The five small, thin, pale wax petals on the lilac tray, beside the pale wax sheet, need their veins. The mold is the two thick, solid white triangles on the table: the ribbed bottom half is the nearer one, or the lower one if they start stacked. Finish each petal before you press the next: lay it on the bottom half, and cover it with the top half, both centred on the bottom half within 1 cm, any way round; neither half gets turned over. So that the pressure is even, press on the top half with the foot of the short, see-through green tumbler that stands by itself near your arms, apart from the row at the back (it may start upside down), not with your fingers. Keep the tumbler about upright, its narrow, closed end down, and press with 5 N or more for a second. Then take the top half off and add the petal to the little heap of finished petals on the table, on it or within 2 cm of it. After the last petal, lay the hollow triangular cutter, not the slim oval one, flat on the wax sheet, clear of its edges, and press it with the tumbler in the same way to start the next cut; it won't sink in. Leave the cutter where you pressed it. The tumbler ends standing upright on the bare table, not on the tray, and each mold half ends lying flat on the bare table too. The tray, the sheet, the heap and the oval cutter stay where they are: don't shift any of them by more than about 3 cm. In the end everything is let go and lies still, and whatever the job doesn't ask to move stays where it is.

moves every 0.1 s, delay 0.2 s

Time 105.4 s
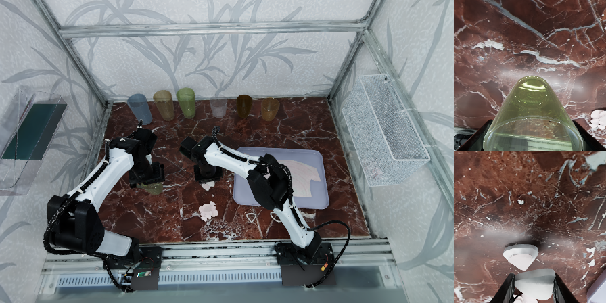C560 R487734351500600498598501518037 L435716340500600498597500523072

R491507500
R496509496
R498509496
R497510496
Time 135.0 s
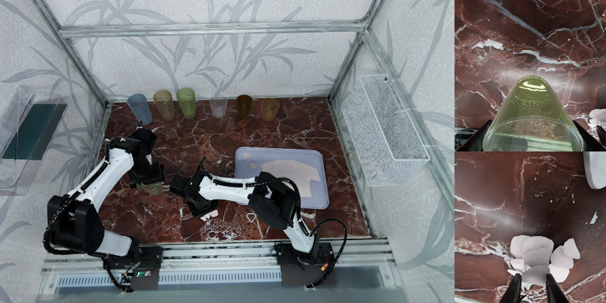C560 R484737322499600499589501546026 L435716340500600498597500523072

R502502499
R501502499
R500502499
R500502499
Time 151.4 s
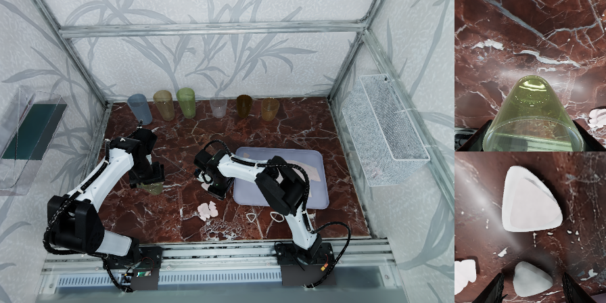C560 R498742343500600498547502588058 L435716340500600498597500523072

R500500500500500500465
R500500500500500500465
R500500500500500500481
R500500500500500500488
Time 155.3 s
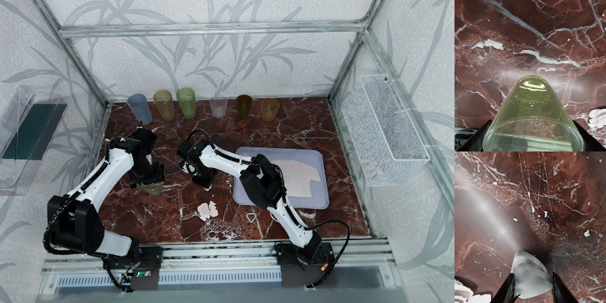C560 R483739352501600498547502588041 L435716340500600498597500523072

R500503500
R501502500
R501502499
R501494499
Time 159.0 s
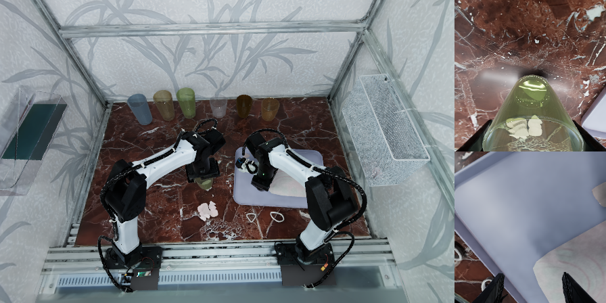C560 R539729347501600498546501589058 L483724349501600499597499523072

L500510498
L499509498
L498509498
L498509498
L498509498
L498509498
L498509498
L495520495495500505490
L492530492492500507490
L493530492493500507490
L493529492493500507490
L493529491493501507490
L492529492493500507490
L493529492493500507490
L492529492493500507490
L492529492493500507490
L492529492493500507490
L493529492493500507490
L493529492493500507490
L492529492493500507490
L492529492493500507490
L495517495495500505490
L497505497498500503490
L498498498
L499491499499500501490
L498484500
L498478499
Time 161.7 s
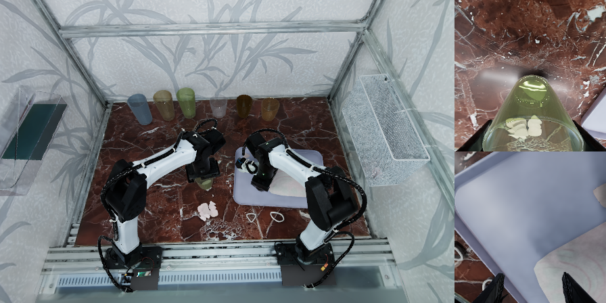C560 R539729347501600498546502589058 L483724349501600499597500523072

L492475498
L485474496
R493500501 L466475492
R486500501 L448471490
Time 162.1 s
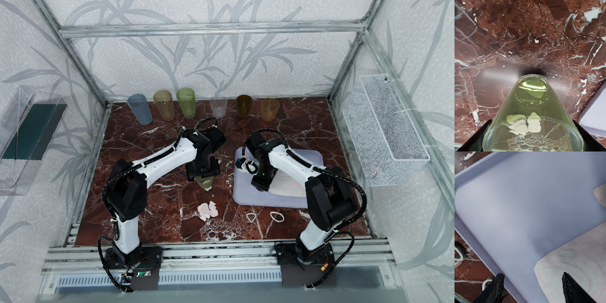C560 R539729347501600498546502589058 L483722349500600498597501523072

R468500504 L436473488
R451500507 L435476488502503499490
R440501510 L438483487502505499490
R439502510 L440488488502506499490
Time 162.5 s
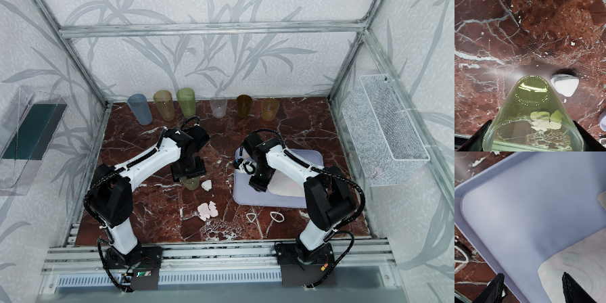C560 R532728347501600498545502589058 L465718346499600497596502527072

R441502508500504499500 L441489489502506499490
R441502508500504499500 L442489492503506498490
R441502507499504499500 L455490494504507498490
R442503506499504499500 L467491495504507499490
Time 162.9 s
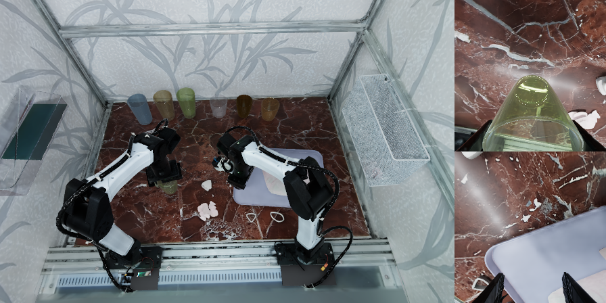C560 R512728349500600499544501590058 L444718342499600495596502529072

R443504506499504498500 L484491498504508499490
R444504504499504498500 L493490500503507499490
R455510502499503498500 L498490501503505499490
R468515500498503497500 L498490501503503499490
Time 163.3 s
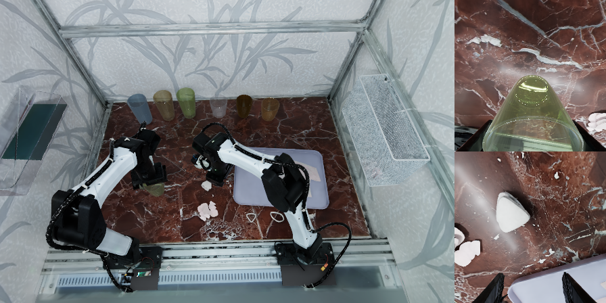C560 R490728352499600500545501590058 L436718340500600495597502525072

R486522498498503497500 L498490501503502499490
R493526499498502497500 L498490501503502499490
R497523500 L499490501503502499490
R496521501 L500492500
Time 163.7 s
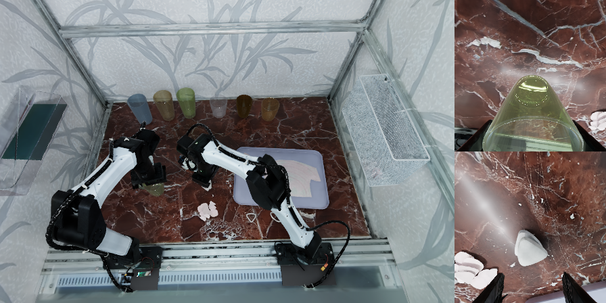C560 R485732351501600498546501589058 L436718340500600497597501523072

R496520501 L500494500
R495519501 L500496500
R495518501 L500498501
R495518501
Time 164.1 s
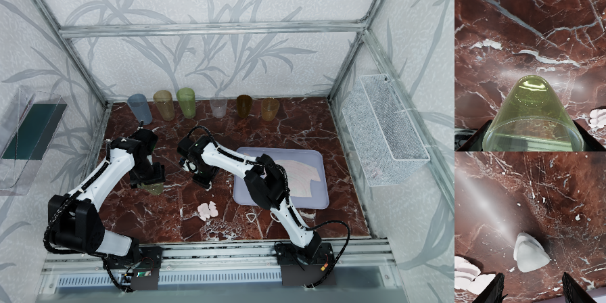C560 R485734351501600498546501589058 L436716340500600498598500522072

R496518501
R496518501
R496516501
R496515501
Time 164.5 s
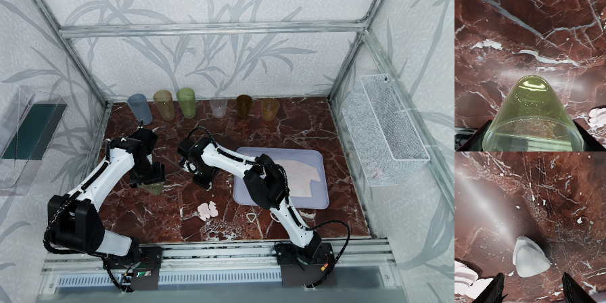C560 R485735351501600498546501589058 L436716340500600498598500522072

R496514500
R496513500
R497513500
R498511501
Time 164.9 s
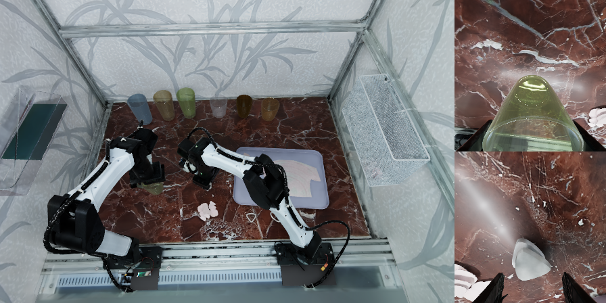C560 R485736351501600498546501589058 L436716340500600498598500522072

R499506501
R499502501
hold
hold
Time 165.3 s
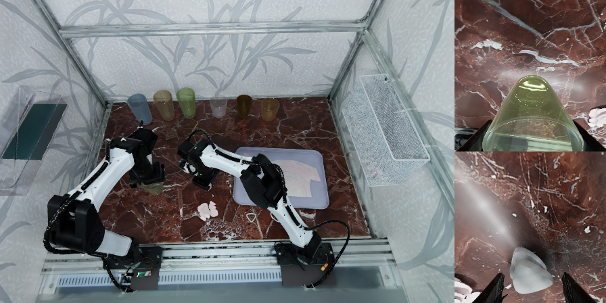C560 R484739351502600497547502588058 L436716340500600498598500522072

hold
hold
R500499500501500500465
R500499500501500500465
R500499500501500500481
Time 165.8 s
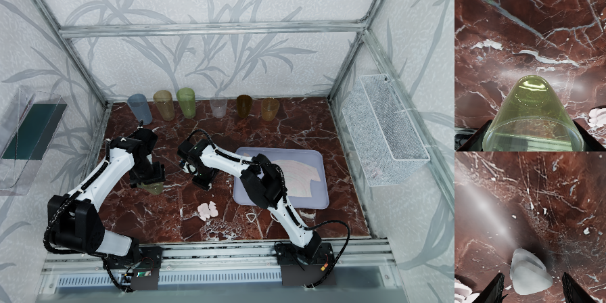C560 R484739352502600497547502588043 L436716340500600498598500522072

R500499500501500500488
R500499500501500500488
R500498500500500500488
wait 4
R500491500
R500483500
R506478496
R511475494
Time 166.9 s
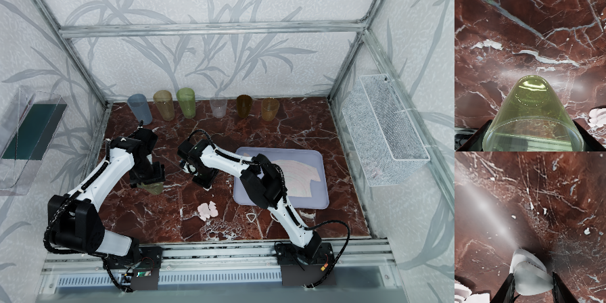C560 R484739351502600497547502588037 L436716340500600498598500522072

R527470485
R541466477
R538480480502500503490
R525496489504499504490
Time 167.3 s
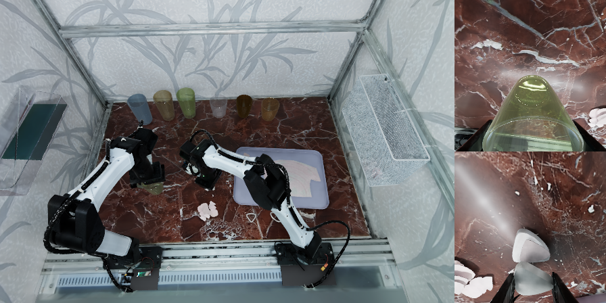C560 R494734344505600495547502588037 L436716340500600498598500522072

R510515501504499504490
R502525506503499503490
R496520510503499504490
R494516511503499504490
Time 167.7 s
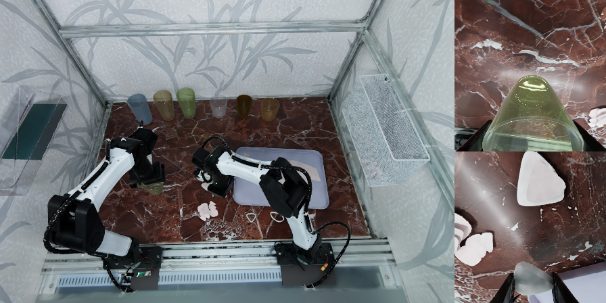C560 R500737340505600495547502588037 L436716340500600498598500522072

R496514509502499503490
R498514507
R500511505
R501508505
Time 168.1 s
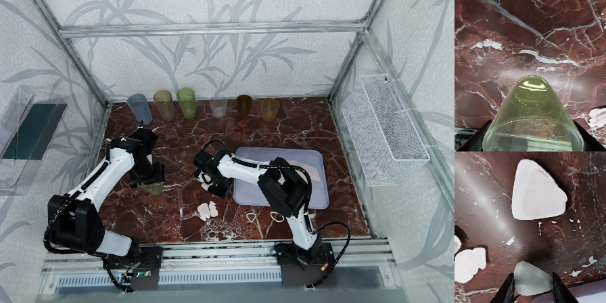C560 R499740342501600498547501588037 L436716340500600498598500522072

R501506504
R502505504
R502505504
R502505504
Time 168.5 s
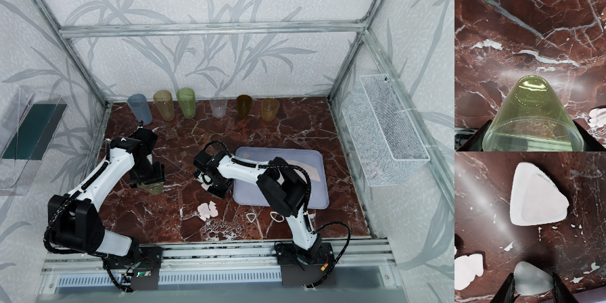C560 R498741342500600498547501588037 L436716340500600498598500522072

R502505503
R501503502
hold
hold
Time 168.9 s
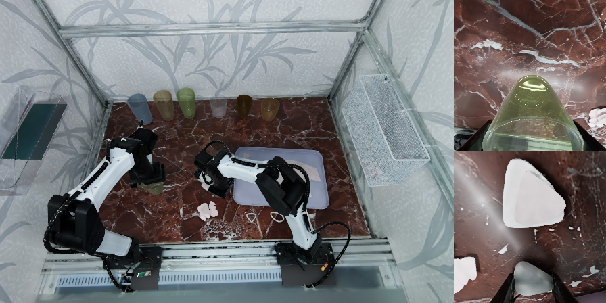C560 R499742343501600498547502588037 L436716340500600498598500522072

hold
R500500501500500500518
R500500501500500500518
R500500500500500500513
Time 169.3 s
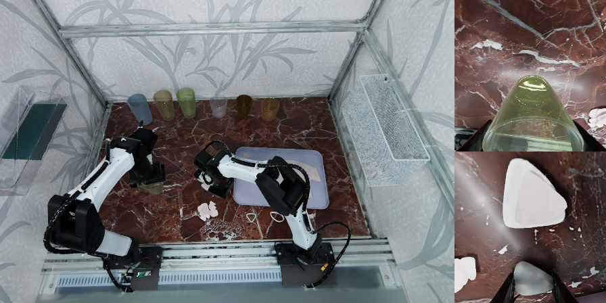C560 R499742343501600498546502589046 L436716340500600498598500522072

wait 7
R499488500
R499477500
R493471504500504500500
R487468508501508500500
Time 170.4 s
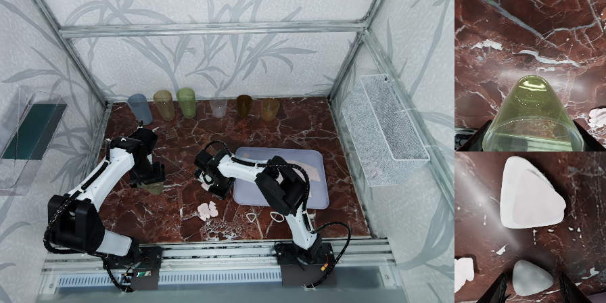C560 R499742343502600497546502589053 L436716340500600498598500522072

R472476516500519500500
R463489521499528499500
R466505517497528497500
R477511508496525496500
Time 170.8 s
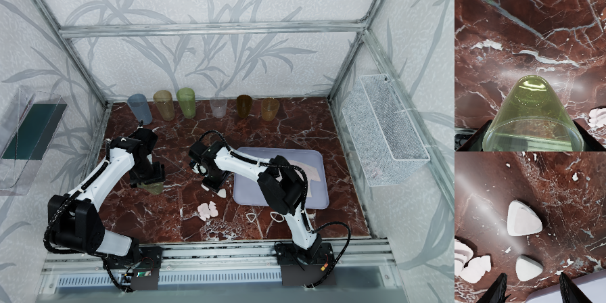C560 R487733351497600501560501580053 L436716340500600498598500522072

R493511499496517496500
R500509496497511497500
R502505496498507498482
R501504496498504498482
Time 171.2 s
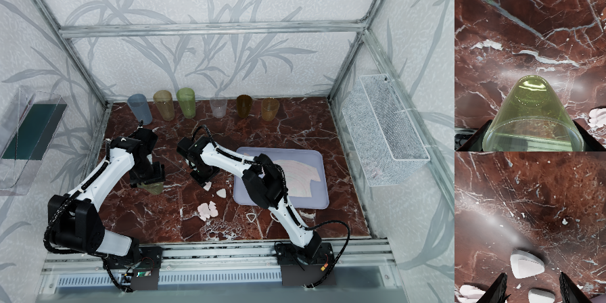C560 R483736353499600499571501570049 L436716340500600498598500522072

R501504496498503498490
R501503496
R501502497
R500500498
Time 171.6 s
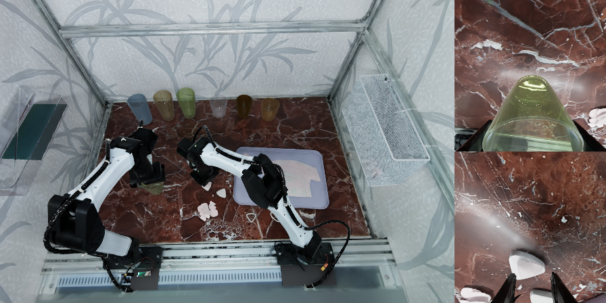C560 R484737353500600498573501569036 L436716340500600498598500522072

R499504498
R499506498
R499506498
R499504499
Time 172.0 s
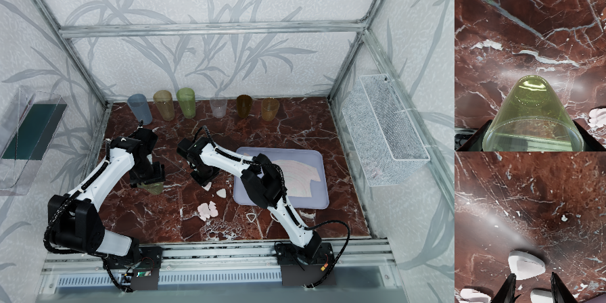C560 R484738352501600497574501568036 L436716340500600498598500522072

R500503500
R500504500
R500503500
R500504500
R500503500
R501503499
R501503499
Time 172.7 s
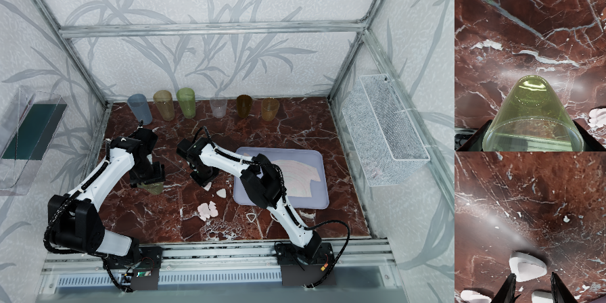C560 R484738352501600498574501568036 L436716340500600498598500522072

R501502499
hold
hold
hold
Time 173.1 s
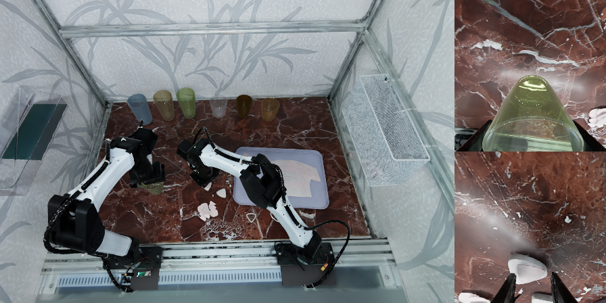C560 R484739352501600497574501568036 L436716340500600498598500522072

R499502500
R498504499
R498506499
R499507499
R499507499
R499506500
R499505500
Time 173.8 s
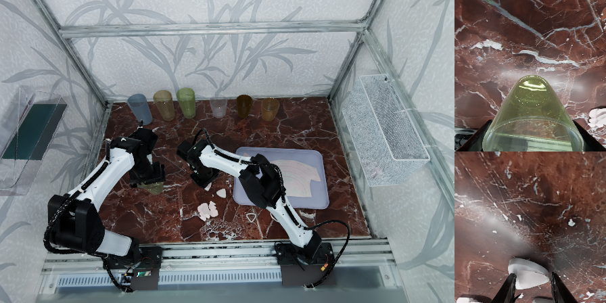C560 R484740352501600497573501568036 L436716340500600498598500522072

R500505500
R500505499
R500505499
R501505499
R500505499
R501505499
R501505499
R500505499
R501505499
R501505499
R501505499
R500505499
R500505499500500500482
R501505499500500500482
R501505500500500500489
R501505499500500499493
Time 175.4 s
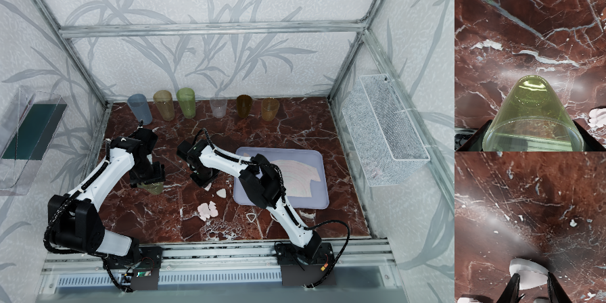C560 R483740352501600497573501568026 L436716340500600498598500522072

R501505499500500499493
R502505499500500499493
R502492499
R502479499
R502472494500503499490
R501464490500506500490
R502464478501513500490
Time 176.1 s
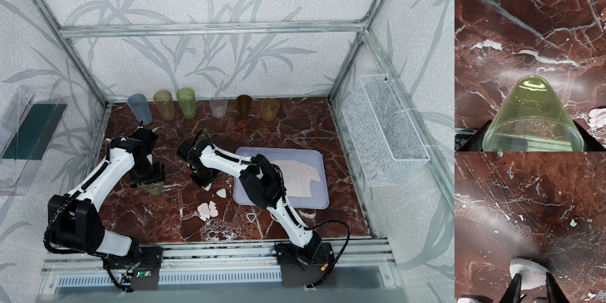C560 R484740351502600497574501567026 L436716340500600498598500522072

R503461467502519501490
R503462474503516503490
R502465472503520504490
R501472472504523504490
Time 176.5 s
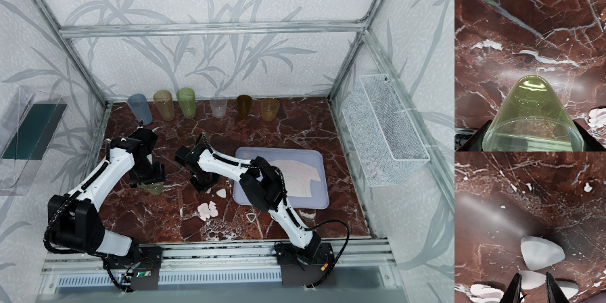C560 R485737342505600495581499558026 L436716340500600498598500522072

R504478466503526503490
R501478468504526504490
R496476475505522506490
R495480485505519507490
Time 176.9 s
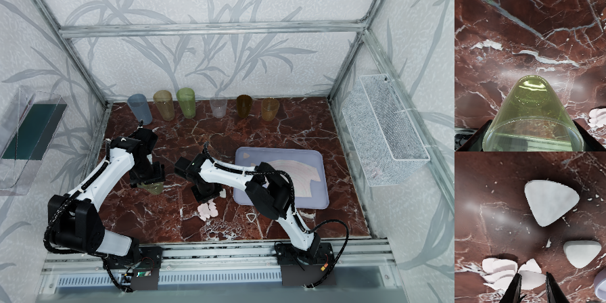C560 R489736330507600494591496541026 L436716340500600498598500522072

R495484491504516506490
R496486495504512506490
R495488499503508505490
R494487501503504506490
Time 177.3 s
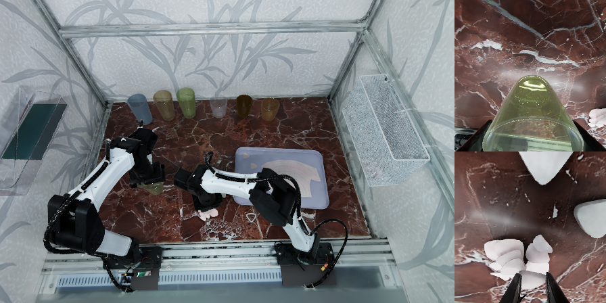C560 R489737324506600495597496526026 L436716340500600498598500522072

R493487504503502506490
R494488504503501505490
R494487504503501505490
R494490504503501505490
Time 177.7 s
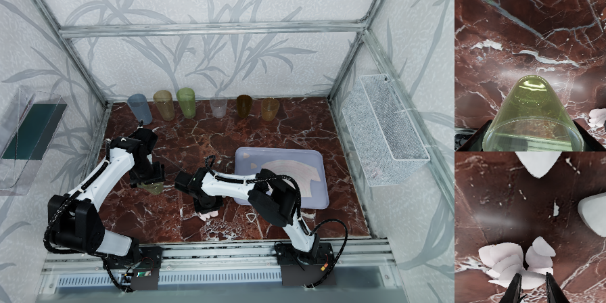C560 R489739324505600496597496523026 L436716340500600498598500522072

R495492503503501505490
R495492503502500504490
R495492503502500504490
R495492503502500503490
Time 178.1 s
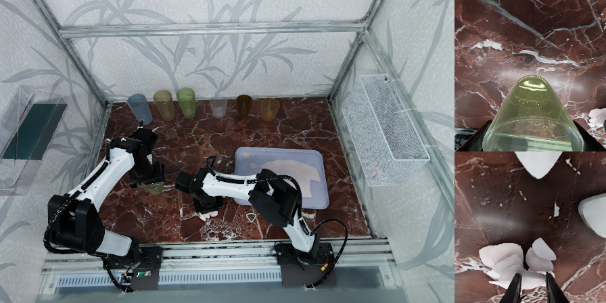C560 R489739324503600496597497522026 L436716340500600498598500522072

R496491503502500503490
R496491503502500503490
R496491503
R496492503
R497492503
R497492502
R497492502
R499493501
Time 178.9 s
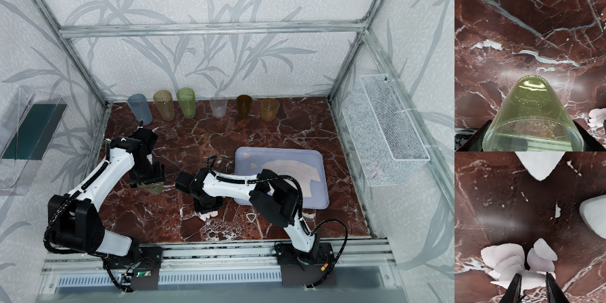C560 R488739324501600497598499522026 L436716340500600498598500522072

R501495500
R501496500
R501497500
R502498500
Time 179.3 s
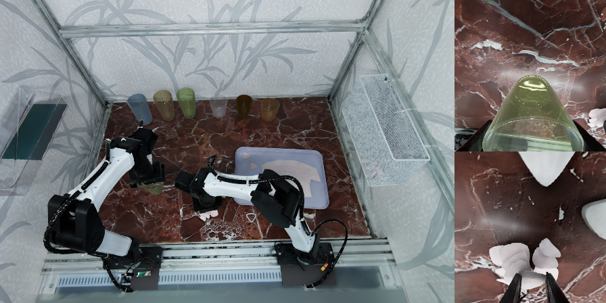C560 R487738325500600498598501522026 L436716340500600498598500522072

hold
hold
hold
hold
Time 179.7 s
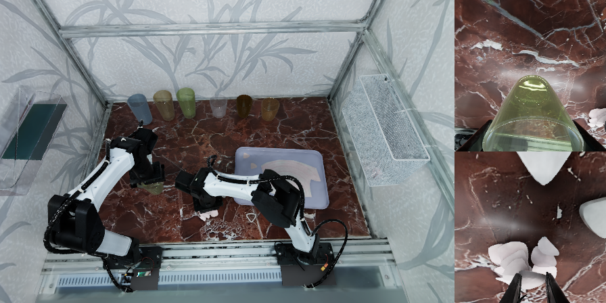C560 R488738324500600498598500522026 L436716340500600498598500522072

hold
R498499501
R498499501
hold
hold
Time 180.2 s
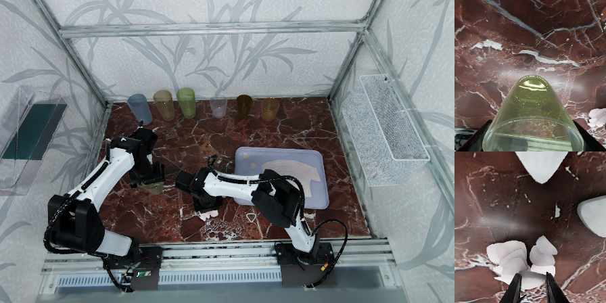C560 R488737324501600498598500522026 L436716340500600498598500522072

hold
hold
R500501500500500500514
R500501500500500500511
R500501500500500500508
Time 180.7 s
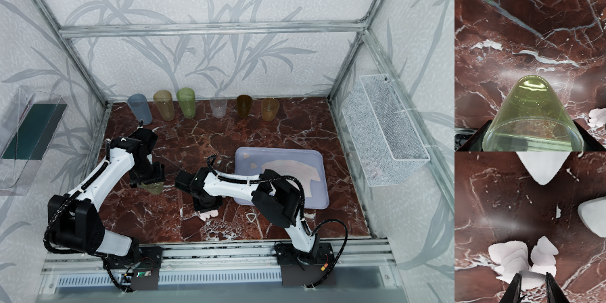C560 R488737324500600498598500522032 L436716340500600498598500522072

hold
hold
hold
R500495500
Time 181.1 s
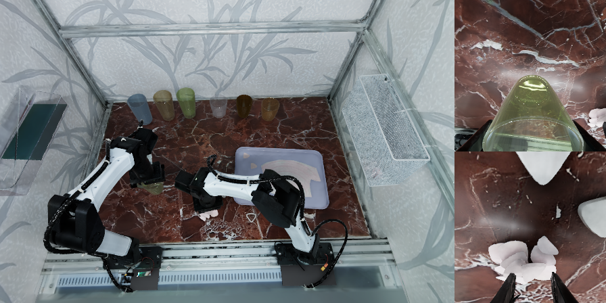C560 R488737324500600498598500522036 L436716340500600498598500522072

R500489500
R505486505500501500506
R510484509500501500506
R521488518499502499500
R530492527499503499500
R532496529499502498500
